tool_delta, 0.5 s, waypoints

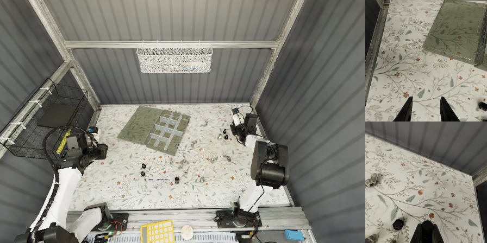R 310 760 615, -7 52 85, 93 -28 24, 13. L -400 705 411, -1 72 70, 100 0 2, 36. Camera 874, 0 77 63, 100 1 0

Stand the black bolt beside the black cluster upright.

R463543517487545535487 L500500500500500500500
